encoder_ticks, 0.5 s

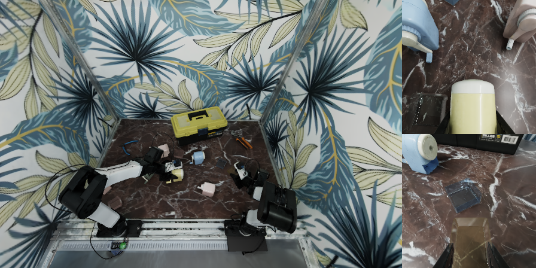R joints -22 83 11 25 -45 -38, 279 -288 40, 71 48 -51, 57 -82 1, 40. L joints -29 92 45 -13 31 43, 262 57 68, 9 -66 -74, -99 -16 1, 45. Camera -99 -65 896, 62 -2 -79, -1 -100 2
1795,2987,2173,2333,1536,1614,40,1719,3096,2561,1897,2406,2532,45

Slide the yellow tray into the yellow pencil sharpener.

1663,2956,2297,1796,1375,1149,33,1599,3176,2863,1610,2340,2563,38
